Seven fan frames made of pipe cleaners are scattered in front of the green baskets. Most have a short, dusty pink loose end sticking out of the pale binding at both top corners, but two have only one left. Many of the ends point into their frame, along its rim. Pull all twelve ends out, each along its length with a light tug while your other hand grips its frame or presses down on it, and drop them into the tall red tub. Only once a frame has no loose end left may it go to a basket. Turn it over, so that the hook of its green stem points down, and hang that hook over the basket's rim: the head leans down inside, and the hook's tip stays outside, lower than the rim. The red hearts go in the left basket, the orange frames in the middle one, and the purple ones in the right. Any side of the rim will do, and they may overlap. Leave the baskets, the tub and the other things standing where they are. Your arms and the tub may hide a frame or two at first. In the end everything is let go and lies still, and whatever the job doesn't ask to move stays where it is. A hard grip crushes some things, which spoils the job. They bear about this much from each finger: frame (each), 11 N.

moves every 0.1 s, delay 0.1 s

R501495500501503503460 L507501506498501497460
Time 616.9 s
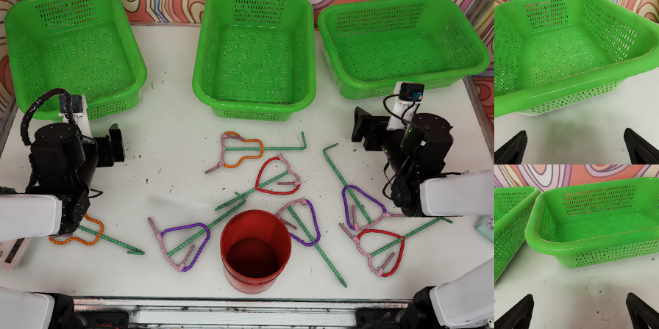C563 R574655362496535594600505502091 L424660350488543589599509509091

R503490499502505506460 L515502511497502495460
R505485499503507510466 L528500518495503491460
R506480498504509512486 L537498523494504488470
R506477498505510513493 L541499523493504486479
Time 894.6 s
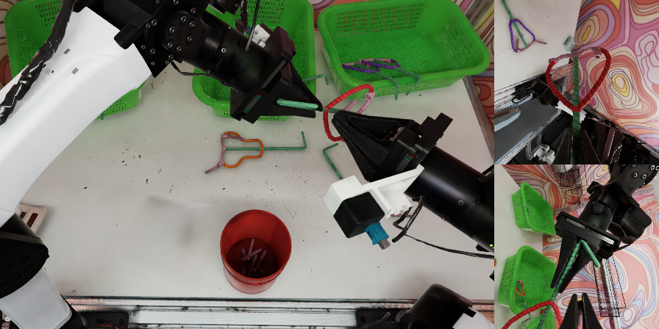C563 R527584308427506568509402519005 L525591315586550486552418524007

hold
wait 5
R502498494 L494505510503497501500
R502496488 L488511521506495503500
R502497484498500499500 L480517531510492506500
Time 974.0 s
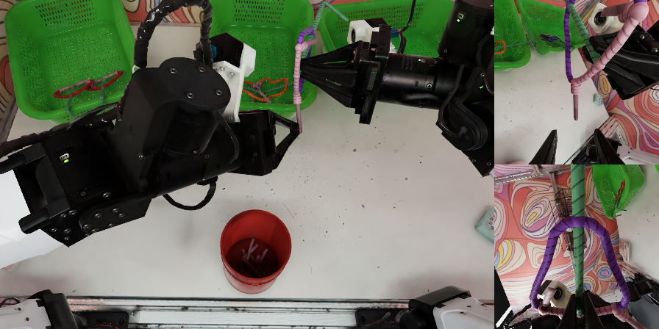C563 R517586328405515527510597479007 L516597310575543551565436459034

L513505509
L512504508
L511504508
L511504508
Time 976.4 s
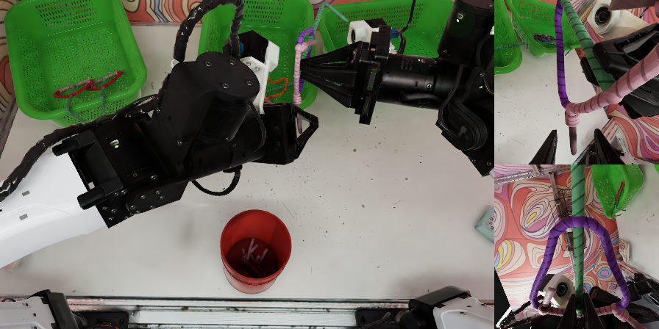C563 R517586328405515527510597478007 L523600314576541550563435458034

L499500500500500501472
L499501500500500500487
hold
hold
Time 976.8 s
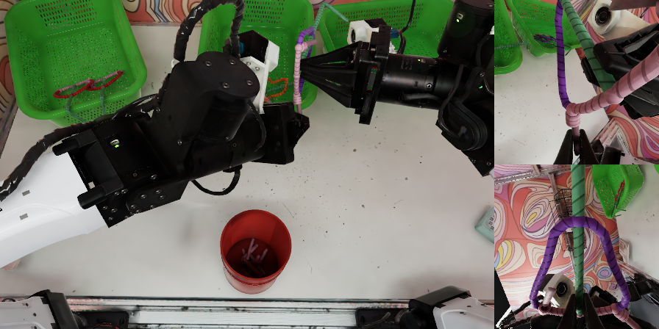C563 R517586328405515527510597478007 L523600314576541550563435457005

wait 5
L500503495
L501506492
L502513487498500500500
L501518484496501501500
L501523481494502502500
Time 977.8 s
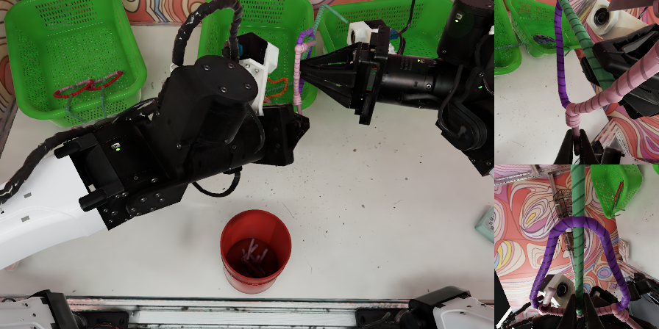C563 R517586328405516527510597477007 L523600314577540551562435457005

R500497501 L501526480492502503500
R501496502 L501529479491503504500
R501496502 L501529480491503505500
R501495503 L501532478491504506500
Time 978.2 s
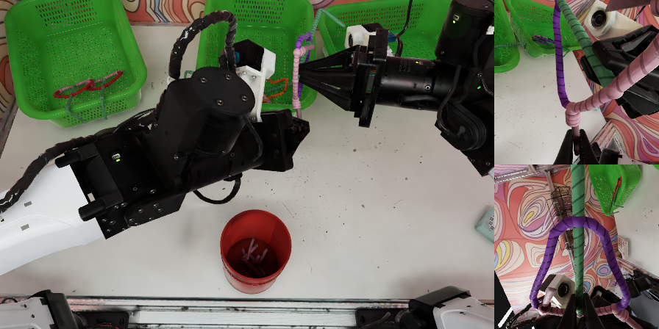C563 R517587327405517525511596476007 L523601313577537551561432458005

R501495502 L501534477490504507500
R501496502 L501536476490505507500
R500496502 L501538475490505508500
R500496502 L501539475489505508500
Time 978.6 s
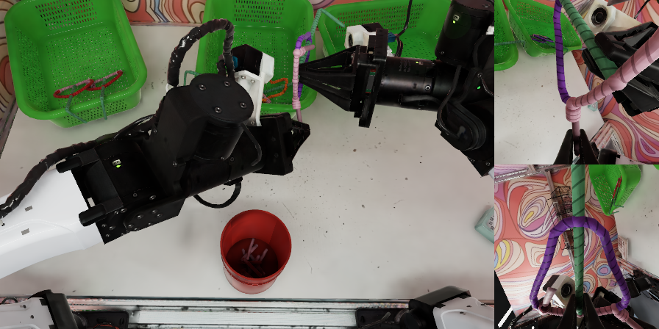C563 R517587327405516525510597477007 L523602312578537551560431459005

R500498501 L501536477490505508500
R501503498 L499520487493502504500
R500505497496499499500 L499513491495501503500
R500505497496499499500 L499512492496501503500
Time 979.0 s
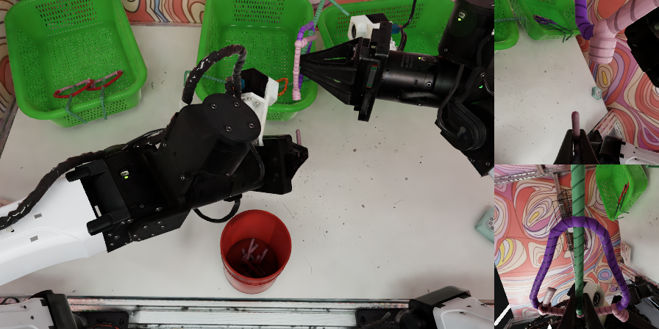C563 R517585328405514528509598482007 L523609307578544546561432460005

R500505496496499499500 L499512492496501503500
R500504497496499499500 L499511492497501502500
R500503497 L499511493497501502500
R500501498 L499509494497501502500
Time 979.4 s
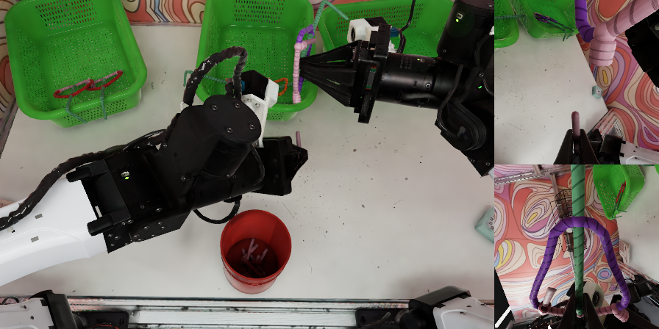C563 R517586328405515527510597479007 L523610307577545545562432461005

R500499498 L500504496
R500498499 L500501498
R500497499
R500497499
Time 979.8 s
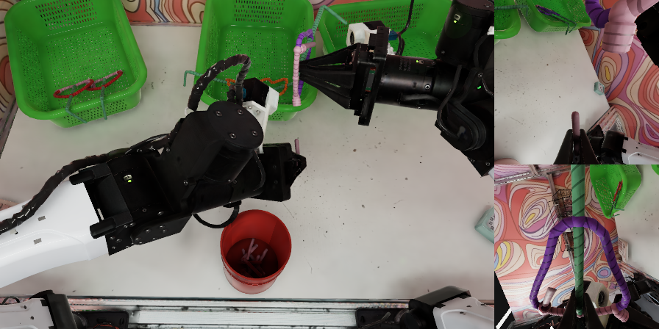C563 R517587328405516526510597477007 L523612305577547543563432462005

R499497500
R500497500
R500498500
hold
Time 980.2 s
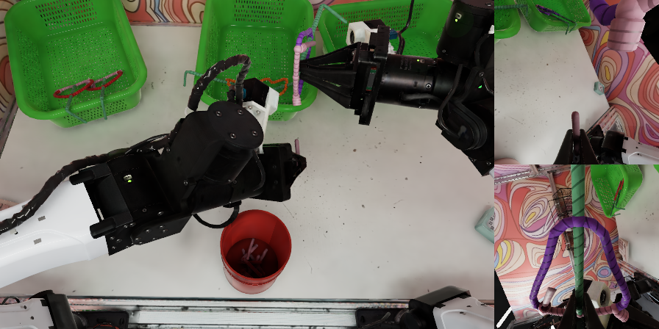C563 R517586327405516526510597478007 L523612305577547543563432462005

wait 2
R499500501505500500500 L494499496
R499500501509499499500 L489498492
R498501502516498498500 L483500485501500501500
R498502503522497497500 L480501481502500502500
R497504503526497497500 L483506479503500504500
